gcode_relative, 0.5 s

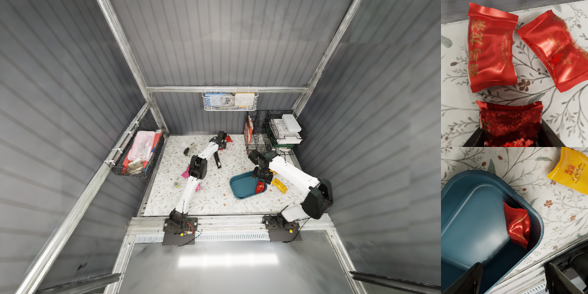R 214 -197 141, -1 -15 -99, -52 -85 13, 64. L 610 45 22, 61 -13 -78, -21 -98 0, 46. Camera -114 66 882, 63 -1 -78, -2 -100 0

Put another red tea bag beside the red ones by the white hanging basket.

T1 G91 G1 X6.3 Y4.7 Z-21.3 A0.5 B-1.2 C1.7 S69.8
T2 G91 G1 X0.1 Y0.5 Z-1.5 A0.2 B0.2 C0.0 S67.0
